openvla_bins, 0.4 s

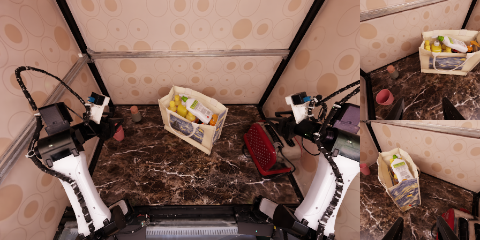R 351 -10 587, -46 -35 82, 87 -39 31, 46. L -243 -7 587, 42 -35 84, 88 39 -28, 53. Camera 881, 0 -64 -77

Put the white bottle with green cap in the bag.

128 128 128 128 128 128 127 128 128 128 128 129 128 142
